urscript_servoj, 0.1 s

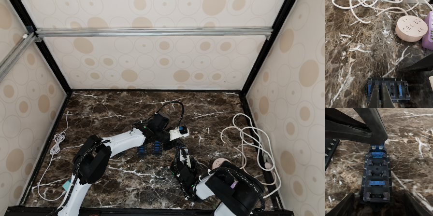R joints 44 91 13 35 36 26, 275 -178 21, 83 -1 -56, 0 -100 3, 75. L joints -45 132 98 -14 34 31, 339 -170 82, 0 -78 -62, -100 -1 1, 4. Camera -100 -74 929, 62 -1 -79, -2 -100 -1
servoj([0.7633, 1.5897, 0.2217, 0.6149, 0.6197, 0.4581]) # right
rq_move(55) # right
servoj([-0.7885, 2.3085, 1.7122, -0.2524, 0.5888, 0.5385]) # left
rq_move(245) # left

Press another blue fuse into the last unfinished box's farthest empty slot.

servoj([0.7507, 1.6228, 0.2404, 0.6502, 0.6085, 0.4394]) # right
rq_move(52) # right
servoj([-0.7962, 2.3135, 1.6787, -0.2127, 0.5724, 0.5416]) # left
rq_move(255) # left
